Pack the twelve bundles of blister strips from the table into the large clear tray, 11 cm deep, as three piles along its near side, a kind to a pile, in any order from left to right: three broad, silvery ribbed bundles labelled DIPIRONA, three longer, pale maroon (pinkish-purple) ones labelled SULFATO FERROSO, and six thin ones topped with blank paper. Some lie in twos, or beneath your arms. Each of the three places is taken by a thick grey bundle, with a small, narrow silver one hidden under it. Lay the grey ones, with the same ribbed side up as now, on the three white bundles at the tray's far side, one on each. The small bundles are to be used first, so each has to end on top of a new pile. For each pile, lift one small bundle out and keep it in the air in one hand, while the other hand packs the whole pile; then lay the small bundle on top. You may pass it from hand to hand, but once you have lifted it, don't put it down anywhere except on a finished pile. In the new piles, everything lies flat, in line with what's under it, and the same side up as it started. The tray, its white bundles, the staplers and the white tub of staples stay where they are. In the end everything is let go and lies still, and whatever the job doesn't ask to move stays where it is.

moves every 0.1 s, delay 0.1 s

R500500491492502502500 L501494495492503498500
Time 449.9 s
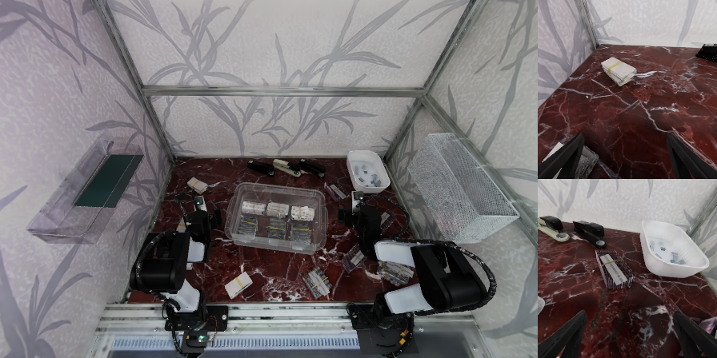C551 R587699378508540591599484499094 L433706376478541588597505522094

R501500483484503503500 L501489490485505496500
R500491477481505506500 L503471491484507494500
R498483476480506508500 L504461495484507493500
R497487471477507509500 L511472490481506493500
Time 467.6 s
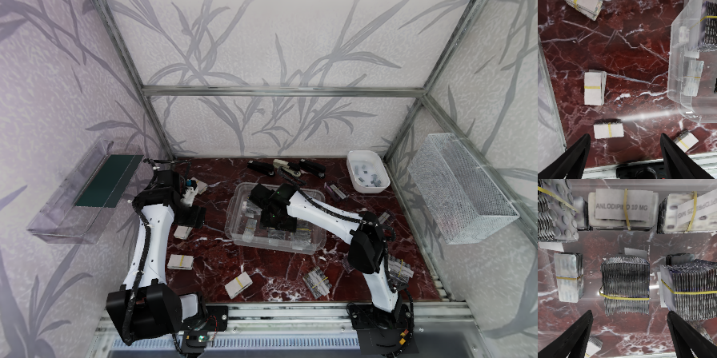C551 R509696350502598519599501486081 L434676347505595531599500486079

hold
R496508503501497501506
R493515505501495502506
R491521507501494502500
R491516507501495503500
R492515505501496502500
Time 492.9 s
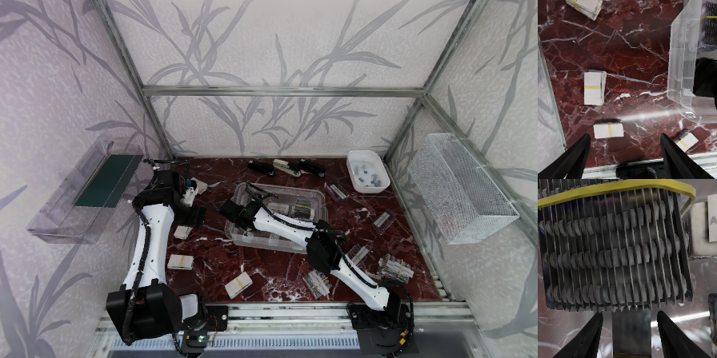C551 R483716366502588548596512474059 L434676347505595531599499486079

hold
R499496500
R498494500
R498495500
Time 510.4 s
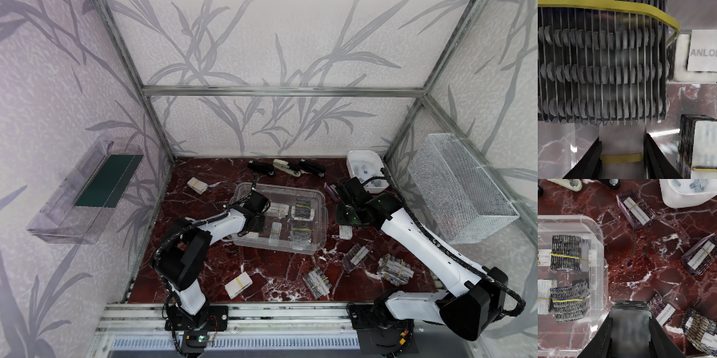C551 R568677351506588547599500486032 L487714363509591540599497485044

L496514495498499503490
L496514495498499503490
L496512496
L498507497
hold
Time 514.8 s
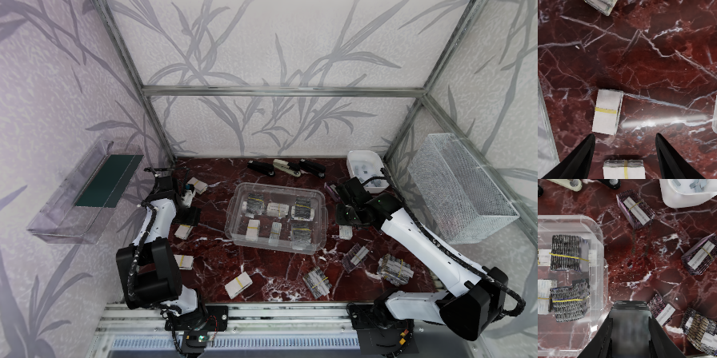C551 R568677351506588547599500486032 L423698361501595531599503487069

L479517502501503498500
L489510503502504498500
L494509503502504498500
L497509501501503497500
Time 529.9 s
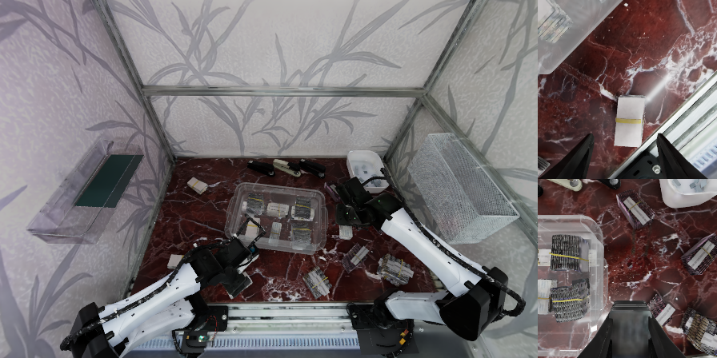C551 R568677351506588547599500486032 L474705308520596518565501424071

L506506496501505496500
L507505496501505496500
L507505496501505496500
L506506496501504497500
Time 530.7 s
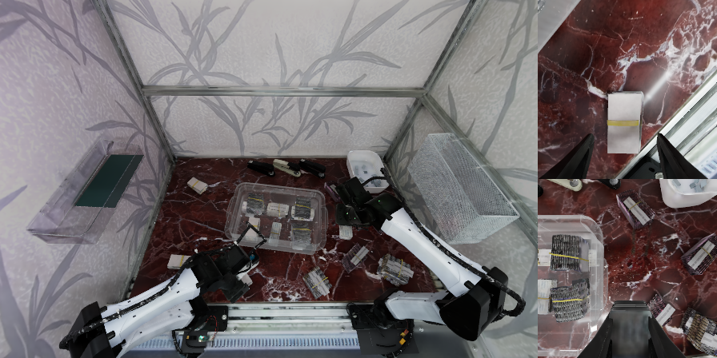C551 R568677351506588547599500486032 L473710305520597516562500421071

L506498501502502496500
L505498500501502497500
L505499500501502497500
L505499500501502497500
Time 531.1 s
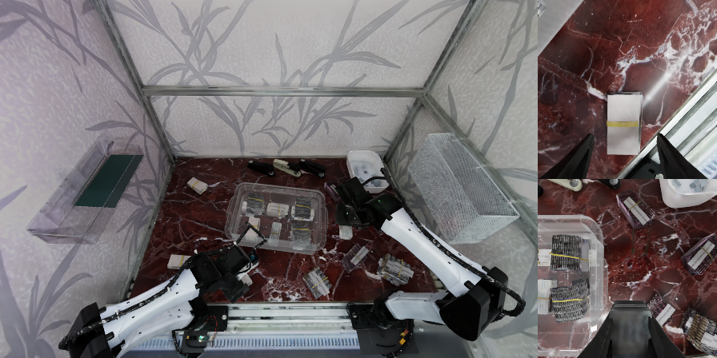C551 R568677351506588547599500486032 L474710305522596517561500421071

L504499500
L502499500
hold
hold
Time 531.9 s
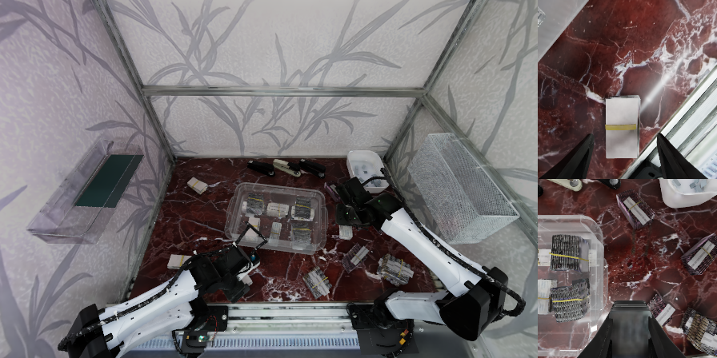C551 R568677351506588547599500486032 L475711305524595518559500419071

L500512505
L501509504
L501508502500500499500
L500507502
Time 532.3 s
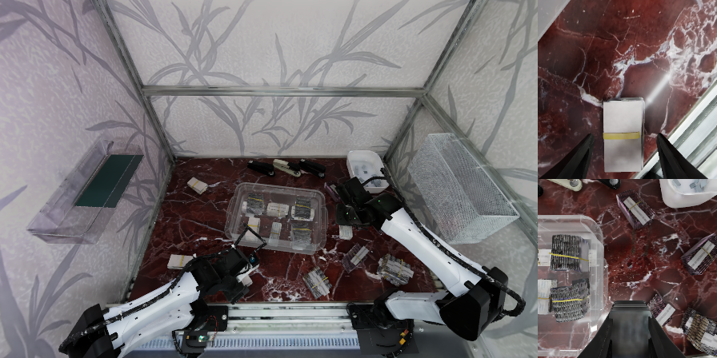C551 R568677351506588547599500486032 L474715305525595518559500419071

L499507502500499500500
L499508501500498501500
L498507501
L499504501
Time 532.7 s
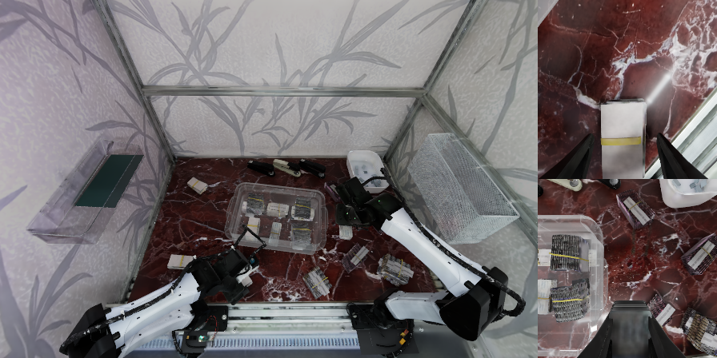C551 R568677351506588547599500486032 L474717305525595518558500419071

L499502502
hold
hold
hold
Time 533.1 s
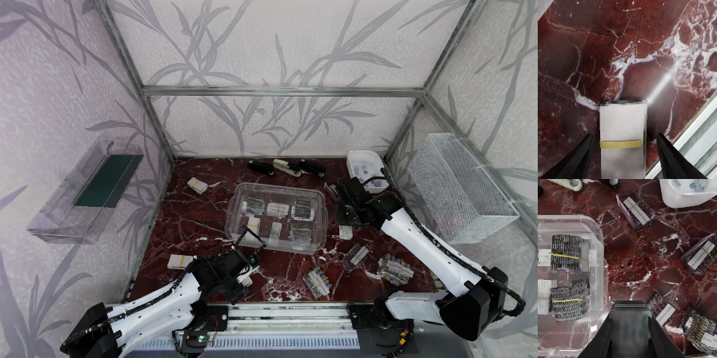C551 R568677351506588547599500486032 L474718305525595518558500419071

hold
hold
hold
L500500500500499500460
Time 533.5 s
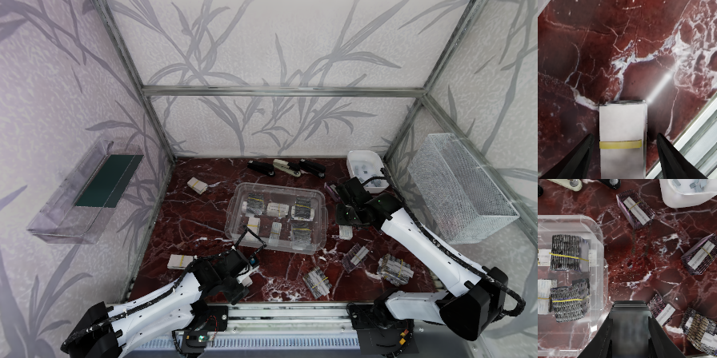C551 R568677351506588547599500486032 L474718305525595518559500419071

L500500500500499500460
L500500500500500500460
L500500500500500500460
L500500500500500500460
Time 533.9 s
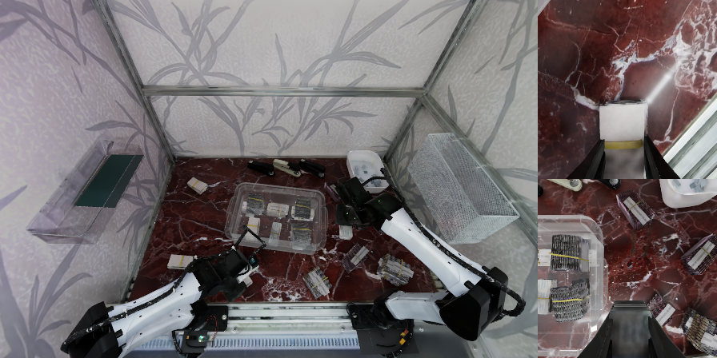C551 R568677351506588547599500486032 L474718305525595518559499420040

L500500500500500500460
L497492498499500501490
L495484497498500502490
L497474498499500501490
L501467501500500500490
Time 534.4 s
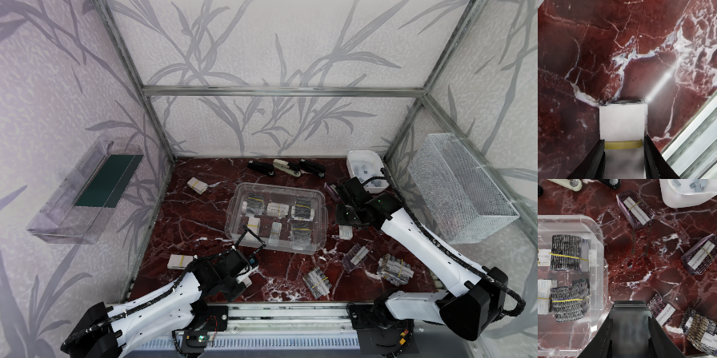C551 R568677351506588547599500486032 L473717305523596516560499420040

L502473502
L500484500
L498493498
L498495498
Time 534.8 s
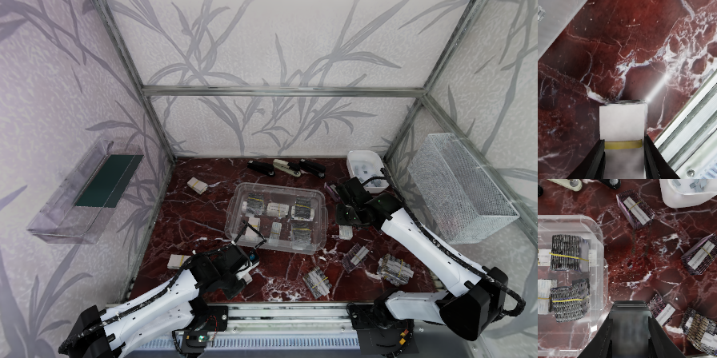C551 R568677351506588547599500486032 L474711306524596517560499420040

L500494499
L500494500
L501494500
L502494501
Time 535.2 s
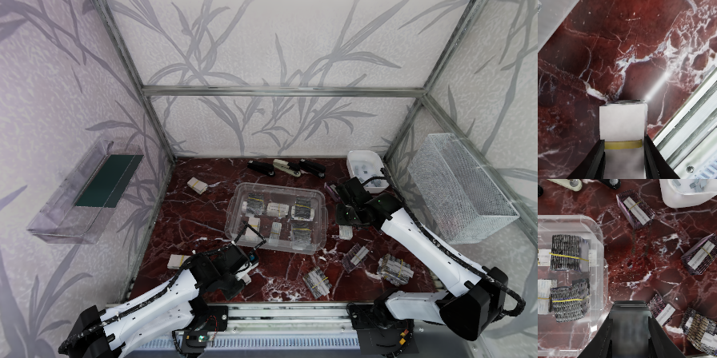C551 R568677351506588547599500486032 L473711305523596516560499420040

L501497501
hold
hold
hold
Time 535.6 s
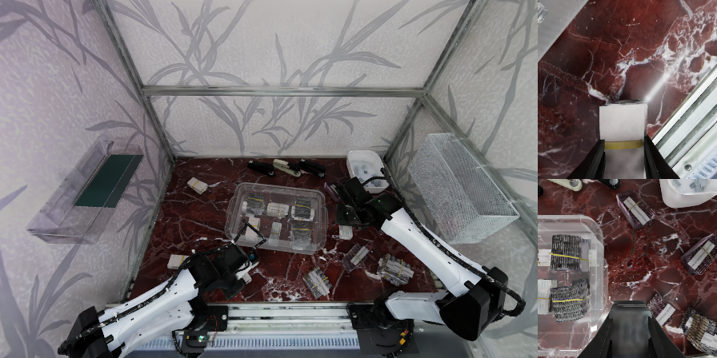C551 R568677351506588547599500486032 L474709305523596517560499420040

L500486503500498500490
L499472506499495501490
L502456518500489500490
L503450527501484500490
L503454535500481501490
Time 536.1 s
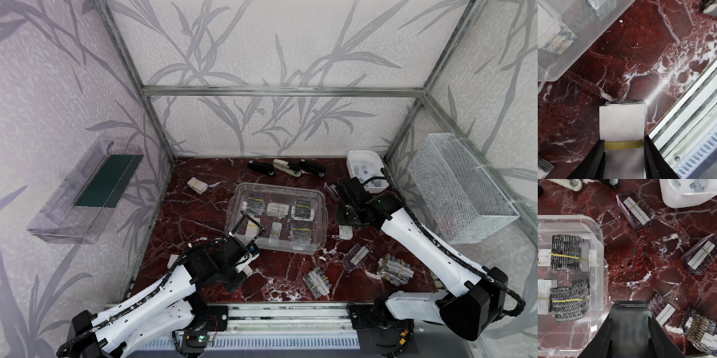C551 R568677351506588547599500486032 L476698310526594521564499424040

L504457540500479501490
L504469541500480501490
L504479541500482501490
L503487537500484501490
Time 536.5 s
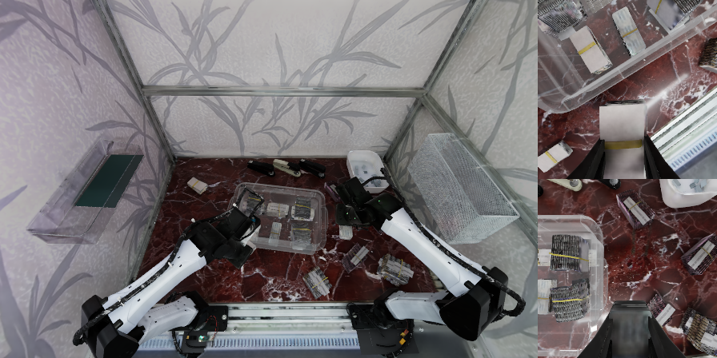C551 R568677351506588547599500486032 L479684323521594525578499438040

L503493540500484501490
L505497543500484500490
L505500546500483500490
L507502549501483499490
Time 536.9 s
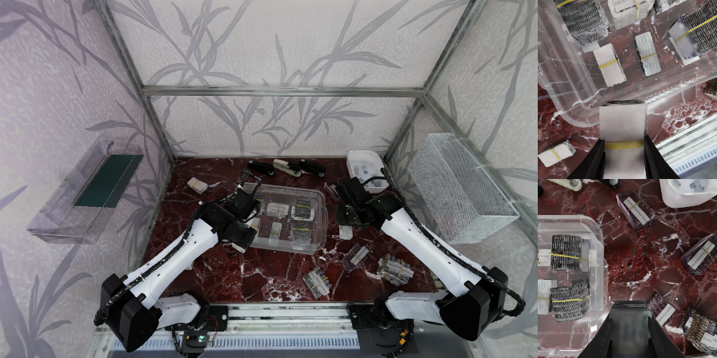C551 R568677351506588547599500486032 L481682335516595526587499451040

L508502550502482499490
L507503545503484499490
L507509541503484499490
L506515537503484499490
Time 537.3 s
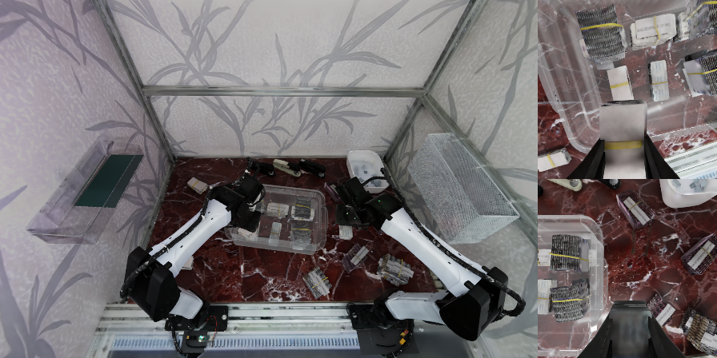C551 R568677351506588547599500486032 L484683348512596527594498466040

L506526531503484499490
L506535527504485499490
L504533521504488499490
L501537513503491500490
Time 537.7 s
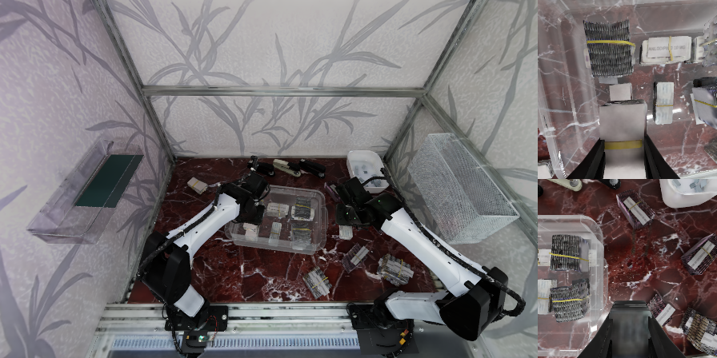C551 R568677351506588547599500486032 L486690356509595529598497479040

L501535509502494500490
L500534506502496501490
L500530505502497501490
L500523505502497501490
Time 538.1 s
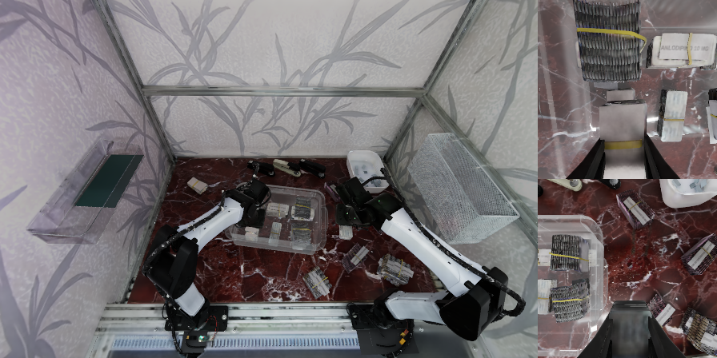C551 R568677351506588547599500486032 L486699358508595529599497484040

L499519503
L498518502501498502490
L496519499
L495519498499499503490
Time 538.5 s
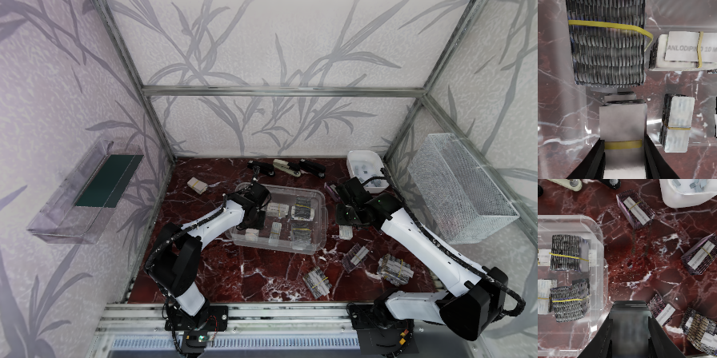C551 R568677351506588547599500486032 L486703358508595530599497486040

L495519497498500503490
L496518497498500503490
L496519497498500503490
L496516497
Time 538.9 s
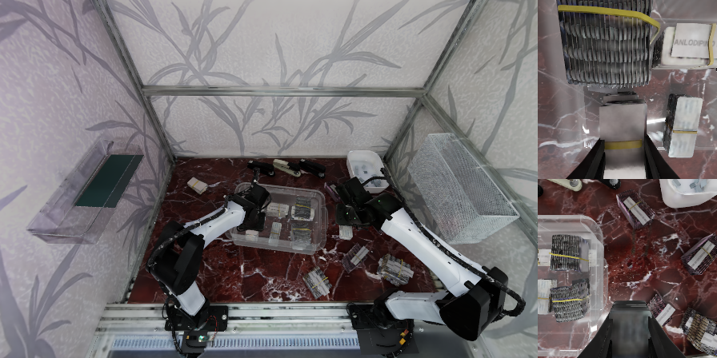C551 R568677351506588547599500486032 L486706358507595529599497486040

L496514498
L496511498
L496511497
L496511497
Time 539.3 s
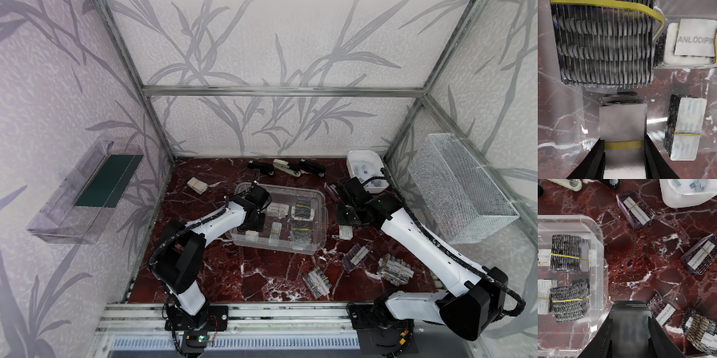C551 R568677351506588547599500486032 L486707358507595529599498486040

L496511497
L497509498
L498505500
L498502500
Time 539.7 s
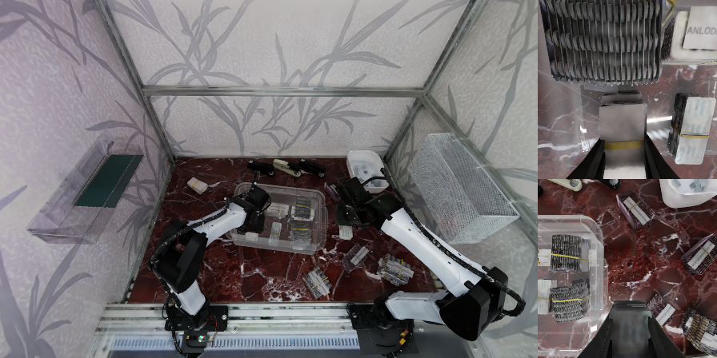C551 R568677351506588547599500486032 L486709357506596528599498486040

L498502500
L498502499
L498502499
L498501499
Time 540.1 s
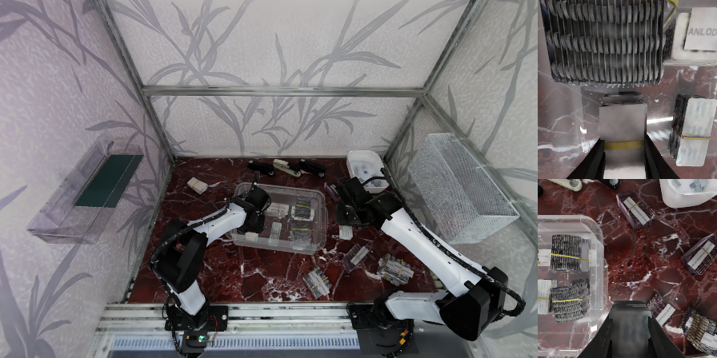C551 R568677351506588547599500486032 L486709358505596529599499486040

L499501499
hold
hold
L499501499
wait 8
L499500499500500500520
L499500499500500500520
L499500499500500500518
hold
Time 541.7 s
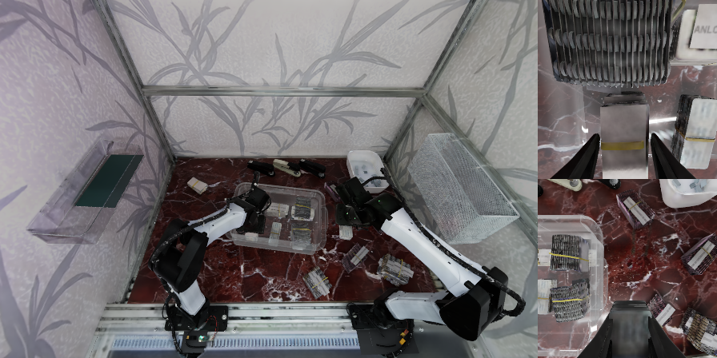C551 R568677351506588547599500486032 L485710357504596528599500486058

L503498500
L503497501
L500483496499500499500
L497468492497500501500
L497445499498495500500
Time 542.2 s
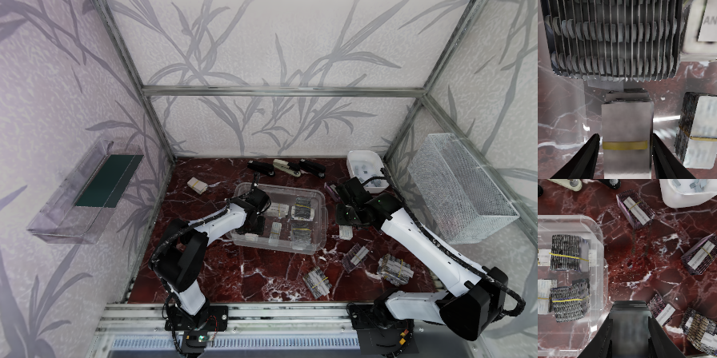C551 R568677351506588547599500486032 L484710356502597526599502486058

L498425510502491498500
L492425523505484497500
L483436529505478498500
L471458529503476500500
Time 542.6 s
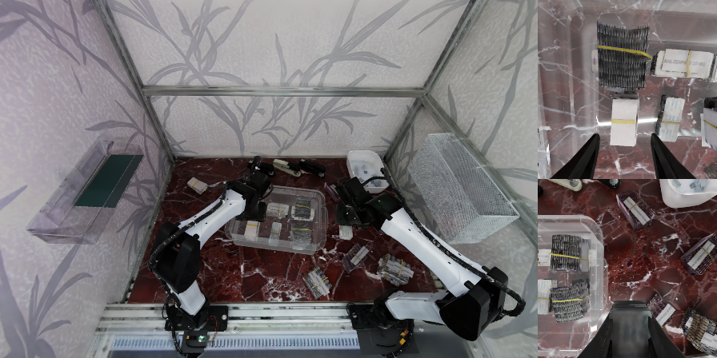C551 R568677351506588547599500486032 L485690362502595530600500493058

L466476528502477501500
L465488525500480501500
L465490526501481501506
L465489530504482500506
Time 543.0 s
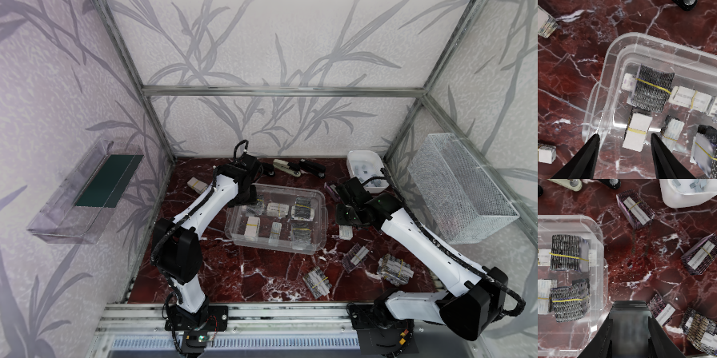C551 R568677351506588547599500486032 L475682371495595531599500515060

L464491530504482500500
L473492523504486500500
L473494524504486500506
L472495526504485500506
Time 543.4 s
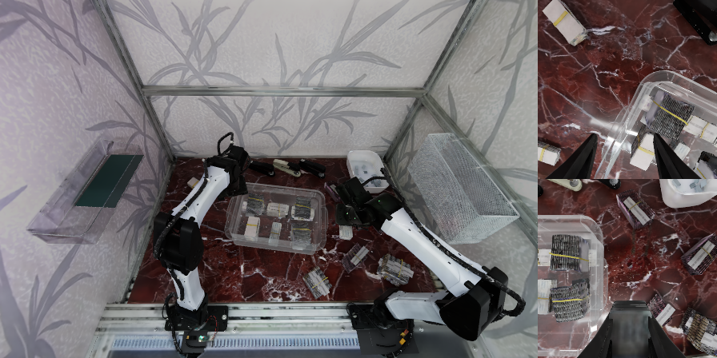C551 R568677351506588547599500486032 L465682380489594531595500531065

L466496531505483500500
L471496525504486500500
L471498524504486501500
L471499526505485501500
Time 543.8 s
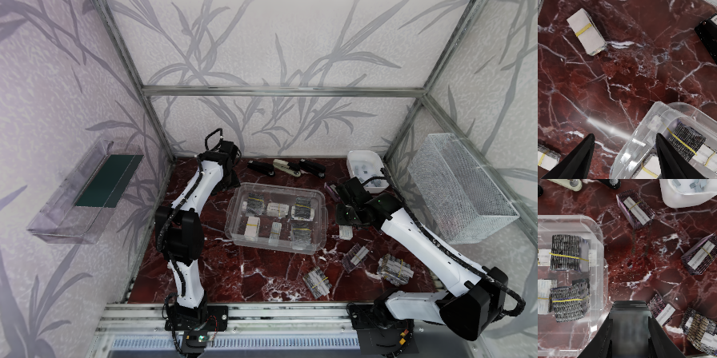C551 R568677351506588547599500486032 L455683387485594531590501544069

L467501531505483501500
L471501524505486501500
L471503524505486501500
L471504525505485501500
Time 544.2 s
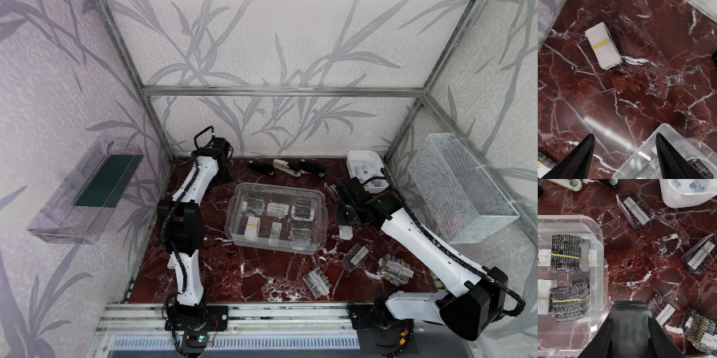C551 R568677351506588547599500486032 L447686393479593529583501555069

L467506532506484501500
L472504526506486501500
L471506523505486502500
L470505524506486502500
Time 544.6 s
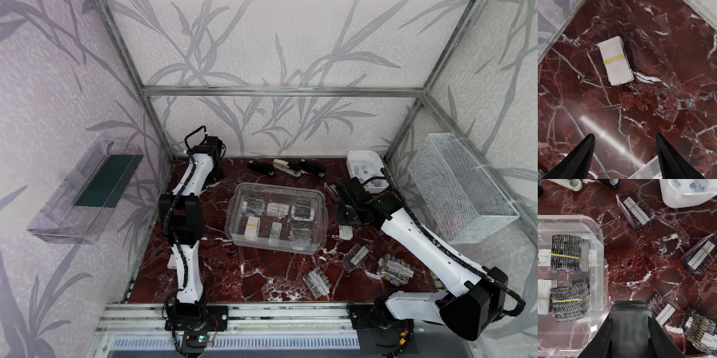C551 R568677351506588547599500486032 L438691400475593526576502565069

L465508529506484502500
L471506522505486502500
L471508522505486502500
L473507521505487502500
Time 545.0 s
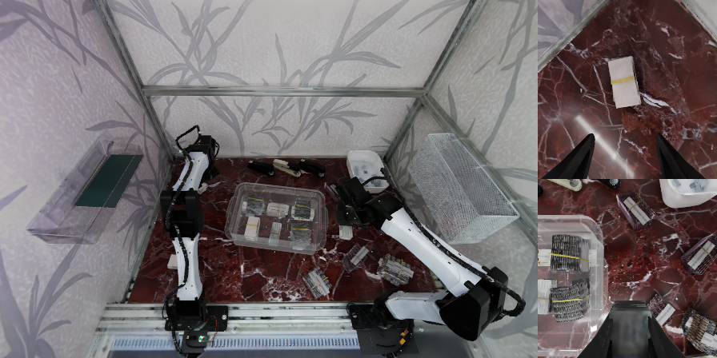C551 R568677351506588547599500486032 L429696406470592525567501574069

L471506524505487502500
L471508519504487503500
L478504511503490502500
L485504506502492502500
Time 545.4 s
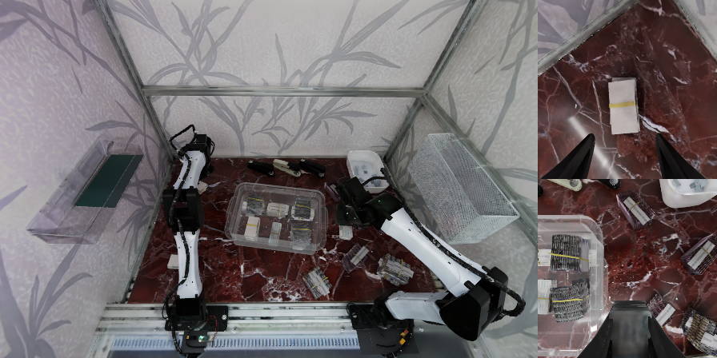C551 R568677351506588547599500486032 L422700413467591525559500581069

L489503506502494502500
L489504509503495502500
L489506507502495501500
L488505507502495501500
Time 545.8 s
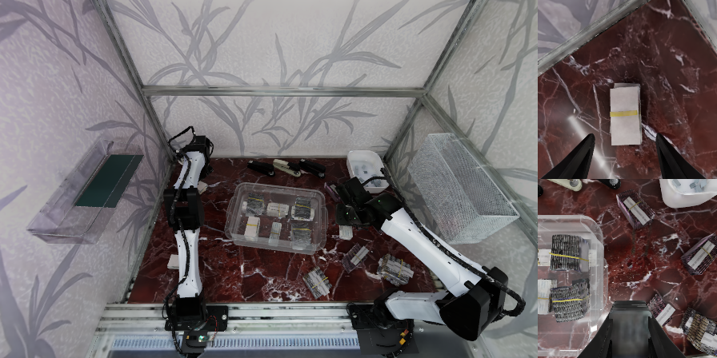C551 R568677351506588547599500486032 L420703414465591523556501583069

L489502509503495501500
L490501509504496502500
L490501507503496502500
L491501506503496502500
